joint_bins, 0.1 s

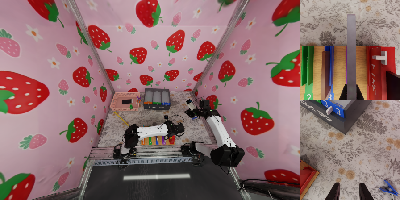R joints -5 66 62 -52 -21 -30, 292 -276 207, 55 32 -77, 50 -87 0, 30. L joints -78 110 98 -70 -26 -75, 157 -57 144, 46 -1 -89, -1 -100 0, 9. Camera -119 87 893, 63 -2 -77, -3 -100 0

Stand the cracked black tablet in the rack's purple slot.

128 128 128 128 128 129 86 128 129 128 129 128 128 0
